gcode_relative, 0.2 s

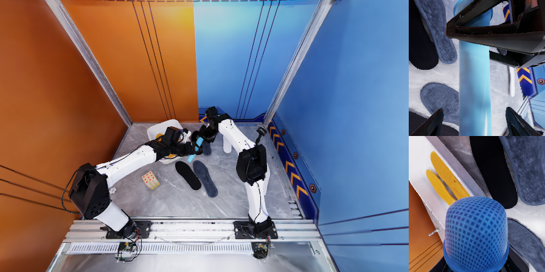R 443 -36 171, 17 53 -83, -29 -78 -55, 38. L 353 -8 178, 34 -68 -65, -25 -73 63, 76. Camera -61 -64 788, 65 0 -76, 0 -100 -1

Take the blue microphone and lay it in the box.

T1 G91 G1 X0.0 Y0.0 Z0.0 A0.0 B0.0 C0.0 S31.5
T2 G91 G1 X-0.4 Y0.3 Z0.3 A0.0 B-0.1 C0.2 S74.7
